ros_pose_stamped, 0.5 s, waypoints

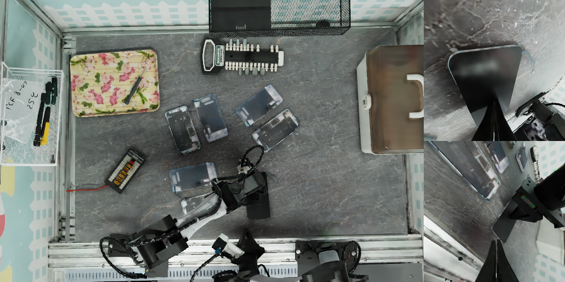R 59 -38 60, 74 2 -67, 61 -42 67, 0. L 175 -66 24, -7 -48 -88, 10 -88 47, 0. Camera 218 79 1457, 9 0 -100, 3 -100 0
right_pose: {position: {x: 0.0587, y: -0.0383, z: 0.0597}, orientation: {x: 0.768, y: 0.495, z: 0.347, w: 0.211}}
right_gripper: {position: 0.0000}
left_pose: {position: {x: 0.1754, y: -0.0664, z: 0.0236}, orientation: {x: 0.968, y: 0.040, z: -0.046, w: 0.244}}
left_gripper: {position: 0.0000}

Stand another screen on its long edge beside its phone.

right_pose: {position: {x: 0.0591, y: -0.0382, z: 0.0604}, orientation: {x: 0.768, y: 0.496, z: 0.347, w: 0.212}}
left_pose: {position: {x: 0.1885, y: -0.0236, z: 0.0920}, orientation: {x: 0.969, y: 0.113, z: -0.037, w: 0.217}}
left_gripper: {position: 0.0136}
